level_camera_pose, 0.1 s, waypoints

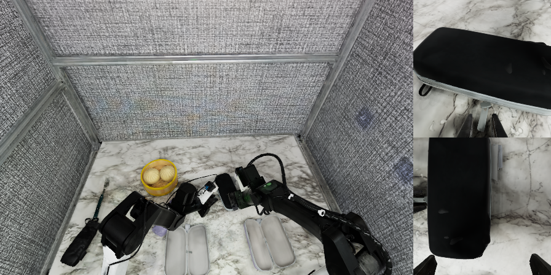R 152 785 409, -14 90 41, 95 0 32, 92. L 37 845 438, 76 45 47, 54 -1 -84, 18. Camera 864, 0 72 69, 100 -1 0
R538696352486590541595500532092 L509711359576545547554499416018

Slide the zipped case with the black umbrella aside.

R534695351486588544595501530092 L509711359576545548553500415019
